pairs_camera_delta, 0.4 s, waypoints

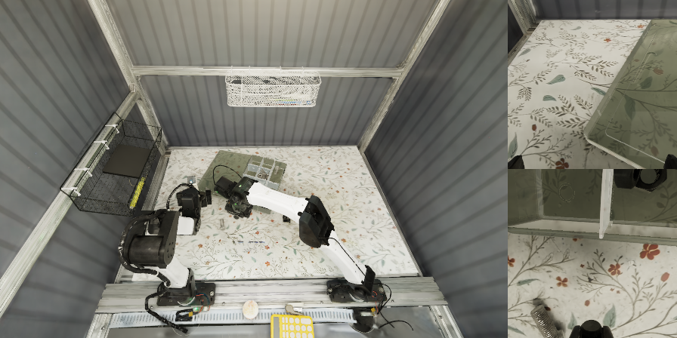R -67 187 894, -12 47 88, 94 33 -5, 13. L -268 101 947, -20 -42 88, 98 -8 19, 94. Camera 877, 0 -64 -77

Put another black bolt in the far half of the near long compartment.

R: position x=+124 y=-120 z=+36 rotation rx=+1.4 ry=+6.7 rz=-3.1 grip=-13 | L: position x=+0 y=+0 z=+0 rotation rx=+0.1 ry=+0.0 rz=+0.0
